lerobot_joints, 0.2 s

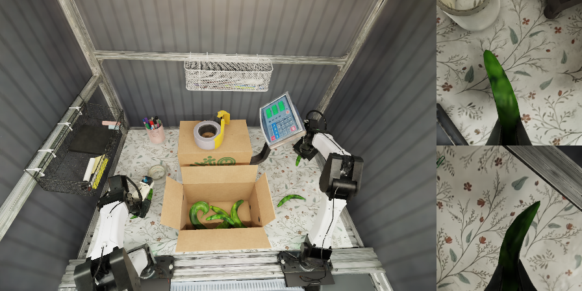R joints -11 121 97 -46 9 39, 473 -418 86, 29 -21 -93, -76 -64 -9, 13. L joints 21 63 36 -46 16 40, 219 338 87, 37 -15 -92, -38 -92 0, 13. Camera -120 69 897, 63 -5 -77, -4 -100 3
{"right_j1.pos": -11.2, "right_j2.pos": 121.1, "right_j3.pos": 97.1, "right_j4.pos": -46.4, "right_j5.pos": 8.9, "right_j6.pos": 38.8, "right_grip.pos": 14, "left_j1.pos": 20.6, "left_j2.pos": 62.6, "left_j3.pos": 36.1, "left_j4.pos": -45.9, "left_j5.pos": 15.6, "left_j6.pos": 40.0, "left_grip.pos": 14}

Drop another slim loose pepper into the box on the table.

{"right_j1.pos": -14.0, "right_j2.pos": 107.8, "right_j3.pos": 89.5, "right_j4.pos": -50.7, "right_j5.pos": 0.2, "right_j6.pos": 36.4, "right_grip.pos": 0, "left_j1.pos": 20.6, "left_j2.pos": 62.6, "left_j3.pos": 36.1, "left_j4.pos": -45.9, "left_j5.pos": 15.6, "left_j6.pos": 40.0, "left_grip.pos": 0}
